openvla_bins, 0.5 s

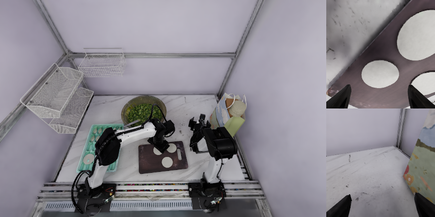R 262 83 959, 32 -59 74, 95 23 -22, 93. L -30 246 862, -2 65 76, 76 50 -41, 79. Camera 876, 0 -64 -77

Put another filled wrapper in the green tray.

128 128 128 128 128 128 255 127 142 143 128 128 128 218
